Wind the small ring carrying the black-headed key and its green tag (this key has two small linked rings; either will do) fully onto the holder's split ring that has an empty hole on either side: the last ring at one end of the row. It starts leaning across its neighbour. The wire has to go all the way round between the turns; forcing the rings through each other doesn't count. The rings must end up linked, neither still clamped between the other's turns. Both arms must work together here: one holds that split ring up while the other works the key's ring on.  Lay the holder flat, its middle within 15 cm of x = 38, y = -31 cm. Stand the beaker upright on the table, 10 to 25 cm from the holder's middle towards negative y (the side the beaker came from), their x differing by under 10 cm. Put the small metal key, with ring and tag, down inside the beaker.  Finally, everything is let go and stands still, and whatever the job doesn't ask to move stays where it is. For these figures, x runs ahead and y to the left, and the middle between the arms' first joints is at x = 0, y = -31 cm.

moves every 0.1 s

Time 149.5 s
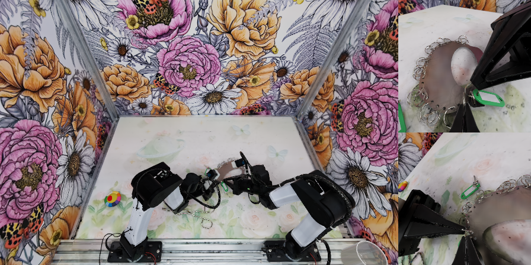C549 R530712360423547543563551558001 L523717360580537547551499414002

R501503496
R501503497
R500503496
R501503496
R501503497
R501503497
R501502497
R501502497
R501502497
R501503497
R501502497
R501502497
R501502497
R501502497
R501503497
R501503497
R501502497
R501502497
R501503497
R501502497
R501503497
R501503497
R501502497
R501502497
R501503497
R501502497
R501503497
R501502497
R501502497
R501502497
R501503497
R501502497
R501502497
R501502498
R501502498
R501502498
R501502498
R501502498
R501502498
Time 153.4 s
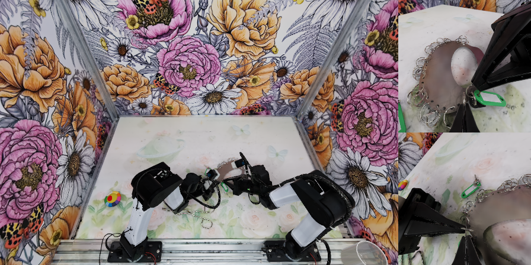C549 R530712359422547542563551559001 L523717360580537547551499414002

R501502498
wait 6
R499500500
hold
R499500501
hold
R499500502
R499501502
R498501502
R498501503
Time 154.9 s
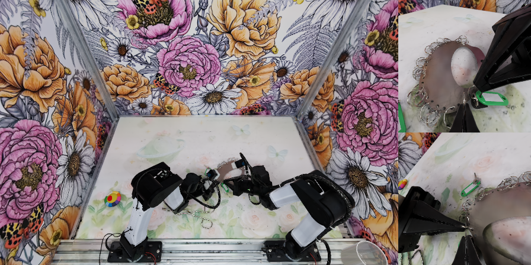C549 R530713359423547542563551558001 L523717360580537547551499414002

R498501503
R498500503
R498499503
R498499503
R498499503
R498499503
R498499503
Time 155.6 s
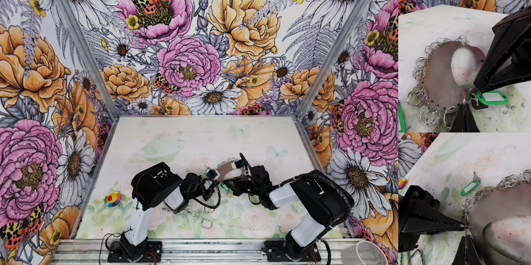C549 R530713359423548542563551558001 L523717360580537547551499414002

R498498503
R498498503
R498497503
R498497503
R498497504
R498497504
R498497503
R498497503
R498497503
R498497504
R498497504
R498497504
R498497503
R498497503
R499498503
R499498503
R499498503
R499498503
R499498503
R499498503
R499497503
R499498503
R499498502
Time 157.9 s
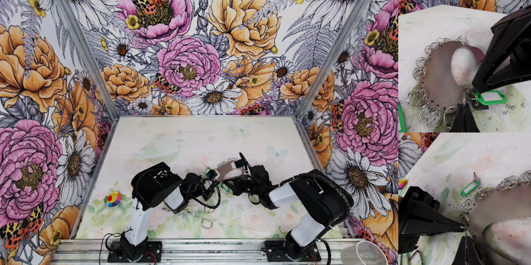C549 R529713359423547542563551558001 L523717360580537547551499414002

R499499501
R499499501
R499499501
R500498502
R500498502
R500498502
R499498501
R499498501
R499498501
R500498502
R500498502
R500498502
R499498501
R499498501
R500498501
R500498502
R500498502 L500500499
R499499501
R500498501 L501500499
R500499501
R500499502
R499499501
R500499501
R500498501
R500498502
hold
R499499501
R499499501
hold
R500498502
R500498502
R500499502
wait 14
L500500499
L501500499
hold
L501500498
L502500498
L502500498
L502500498
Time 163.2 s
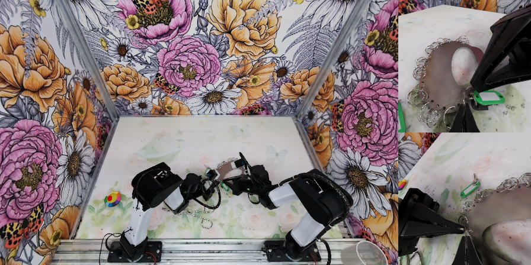C549 R529713360423547542563551558001 L523717360580537548551499414002

L502500498500501500499
L502500498
L502500497
L502500497
L502500498
L502500498
L502500497
L502500497
L502500498
L502500497
L502500497
L502500498
L502500498
L502500497
L502500497
L502500498
L502500498
L502500497
L502500498
L502500498
L502500498
L502500497
L502500497
L502500498
L502500498
L502500498
L502500498
L502500498
L502500498
L502500498
L502500498
L502500497
L503500497
L503500496500502500499
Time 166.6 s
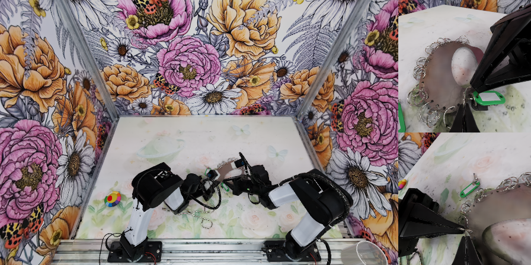C549 R529713360423548542563551558001 L524717360580537548552500414002

L503500496
L503500495
L504500495
L504500494500503500499
L505500494500503500499
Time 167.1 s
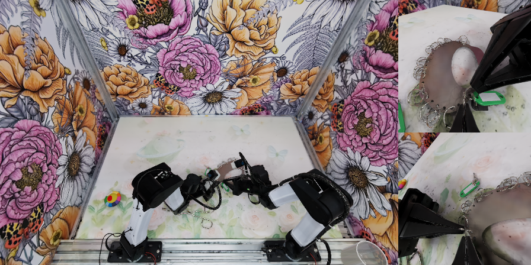C549 R530713359423548542563551558001 L524717360579537548552500415002

L505500494499504500499
L504500494499503500499
L505500494499504500499
L505500494499504500499
L505500494499504500499
L504500494499504500499
L505500494499504500499
L505500494499504500499
L504500494499503500499
L504500494499503500499
L504500494499504500499
L504500494499504500499
L504500494499503500499
L504500494499503500499
L504500494499504500499
L504500494499504500499
L504500494499503500499
L504500494499503500499
L504500494499503500499
L504500494499503500499
L504500494499503500499
L504500494499503500499
L504500494499503500499
L504500495499503500499
L504499495500503500499
L504499496500503499499
R500498501 L504499496500503499499
R500498501 L504499496500503499499
L504499496500503499499
R500498501 L504499496500503499499
R500499501 L504499496
R501499501 L504499496
L503499496
R501500501 L503499496
R502500502 L503499496
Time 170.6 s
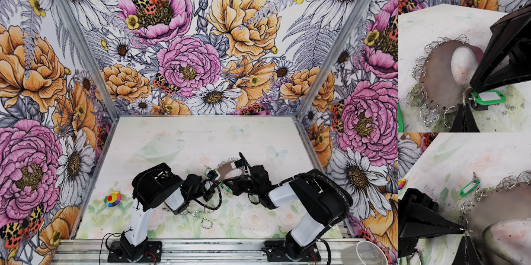C549 R530713359423548542563552558001 L524718360579537548552500415002

R502501502 L504499496
R502501502 L504498496
R502501502 L503498496
R503500502 L503498497
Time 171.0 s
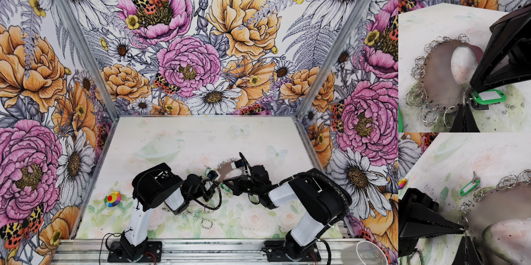C549 R530714359422548541563552558001 L524718360579538548552500415002

R503500503 L504498497
R502500502 L504498497
R502500502 L503498497
R502500503 L503497497
R502500503 L503498497
R502500502 L503498497
R502500503 L503498497
R502500503 L503498497
R502500503 L503498497
R503500503 L503498497
R503500503 L503497497
R503500503 L503498497
R504500504 L503497497
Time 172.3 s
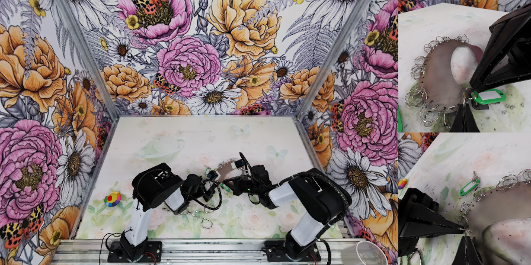C549 R530714359422548540562553558001 L524718359579538548552500414002

R504501504 L503498497
R504501504 L503498497
R503501504 L503498497
R504501504 L503498498
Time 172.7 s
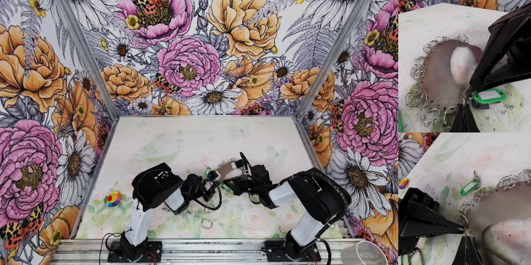C549 R530714359421547540561553558001 L524718359579538548552500414002

R504501504 L503498498
R504501504 L503498498
R503501504 L503497498
R503501504 L503497498
R503501504 L503498498
R503500504 L503498498
R503500504 L503498498
R503500504 L503498498
R503500504 L503498498
R503500504 L503498498
R504501504 L503498498
R504501504 L503498498
R504501504 L503497498
R505501505 L503498498
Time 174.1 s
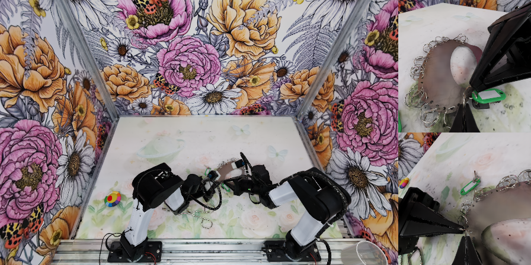C549 R530714359421547539561553559001 L524718359579538548551500414002

R505502505 L503498498
R505502505 L502498498
R504502504 L502498498
R505502504 L503498498
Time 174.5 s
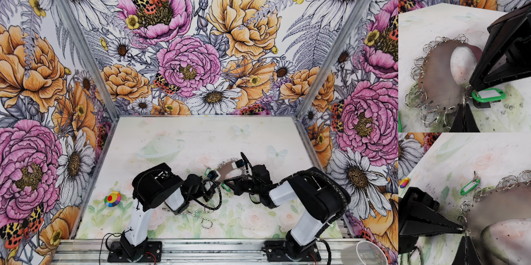C549 R530714359421546539560553560001 L524718359579538548551500414002

R505502504501502498499 L502498498
R505502504501502498499 L502498498
R504503504501503498499 L502498498
R504503504500503498499 L502498498
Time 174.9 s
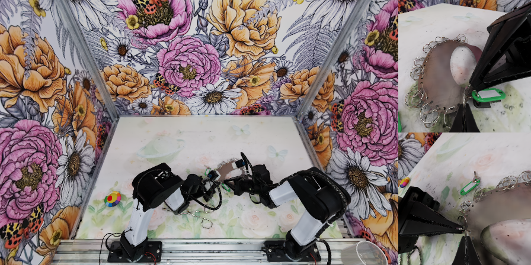C549 R530714359420546539560553560001 L524718359580538547551500414002

R504503504500503498499 L502498498
R504503504500503498499 L502498498
R504503504500503498499 L502498498
R504503504500503498499 L502498498
R504503504500503498499 L502498498
R504503504500503498499 L502498498
R504503504500503498499 L502498498
R504503505500503498499 L502498498
R505504505500503498499 L502498498
R505505505500503498499 L502498498
R505505505500503498499 L502498498
R505505505500503498499 L502498498
R505505505500503498499 L502498498
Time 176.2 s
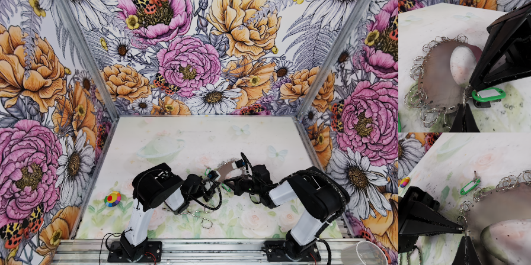C549 R530714359420546539560553560001 L524718359580538547551499414002

R505505505500503498499 L502497498
R505505505500503498499 L502497498
R506505505500503498499 L502497498
R506504505500504498499 L502497498
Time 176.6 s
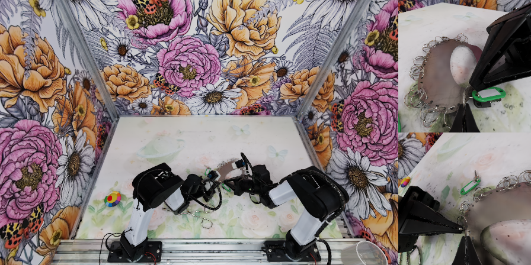C549 R530714359420546538559553561001 L524718359580538547551499414002

R506504505500504498499 L502497498
R506505505500504497499 L502497498
R506505505500504497499 L502497498
R506504505500504497499 L502497498
R506504505500504498499 L502497498
R506505505500504498499 L502497498
R505504505500504497499 L502497498
R505505505500504497499 L503497497
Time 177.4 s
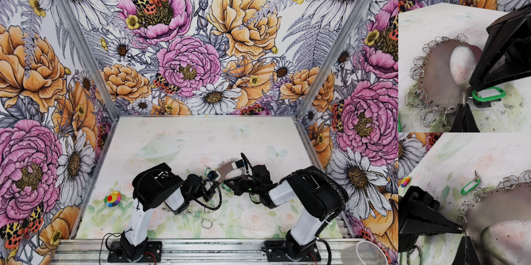C549 R530714359420545538559553561001 L524718359579538547551499414002

R505505505500504497499 L503497497
R505505505500504497499 L503497497
R505505505500504497499 L503497496
R505505505500504497499 L504497496
R505505504500504497499 L504497496
R505505504500504497499 L504497495
R504505504500504497499 L505497495500503499499
R504505504500504497499 L505497495
R505506504500504497499 L505497495
R505505505500504497499 L505497495
R505506504500504497499 L505497495
R504505504500504497499 L505497495
R504505504500504497499 L505497495
R504505505500504497499 L505497495
R504505504500504497499 L505497495
R505505504500504497499 L505497495
R505505505500504497499 L505497495
R504506504500504497499 L505497495500503499499
R504506504500504497499 L506497494500503499499
R505505504500504497499 L506497493500503499499
R505505504500504497499 L506497493501504499499
R505505505500504497499 L507497492501504499499
R504505505500504497499 L507497492500504499499
R504505504500504497499 L508497491500504499499
R504505505500504497499 L508497491501504499499
R504505505500504497499 L508497491501504499499
R504505505500504497499 L508497491501504499499
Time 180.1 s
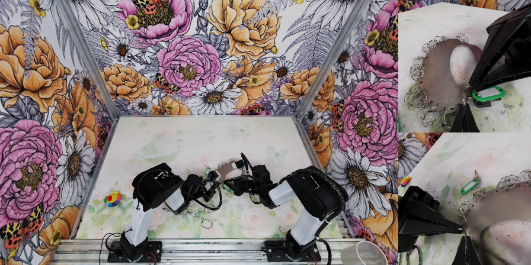C549 R530715359420546538559553561001 L524718359579538547552500414002

R504505505500504497499 L508497491501504499499
R504505505500504497499 L508497491500504499499
R504505505500504497499 L508497491500504499499
R504505505500504497499 L508497491500504499499
R504505505500504497499 L508497491500504499499
R504505505500504497499 L507497491500504499499
R504505505500504497499 L508497491500504499499
R504505505500504497499 L508497491500504499499
R505505505500504497499 L508497491500504499499
R505505505500504497499 L508497491500504499499
R505506505500504497499 L508497491500505499499
R505506505500504497499 L508497491500504499499
R506506506500504497499 L508497491500505499499
R506507506500504497499 L507497491500504499499
R506507506500504497499 L508497491500505499499
R506507506500504497499 L508497491500505499499
R507507506499504497499 L508497491500505499499
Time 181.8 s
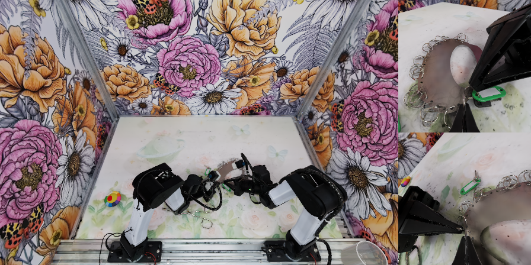C549 R530715359419545538559553561001 L524718359579538548552500414002

R507507506499504497499 L508497491500505499499
R506507505499504497499 L508497491500505499499
R506507505499504497499 L508497491500505499499
R506507505499505497499 L508497491500505499499
R506507506499505497499 L507497491500505499499
R506507505499505497499 L507497491500505499499
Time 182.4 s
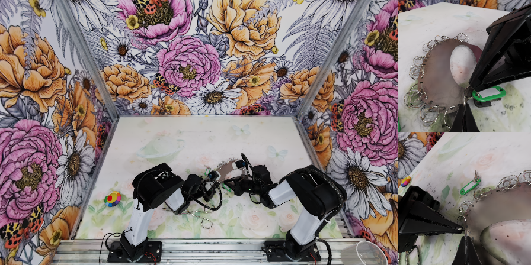C549 R530715359419545538558553562001 L524718359579538548552500414002

R506507505499505497499 L507497491500505499499
R506507505499505497499 L508497491500505499499
R506507506499505497499 L508497491500505499499
R506507505499504497499 L507497492500505499499
R505506505499504497499 L506497492500505499499
R505506504499504497499 L506497493500505499499
R505505504499503498499 L505498494500505499499
R504504504499503498499 L505498495500505499499
R504504503499503498499 L504498496500505499499
R503504503499503498499 L503498497500505499499
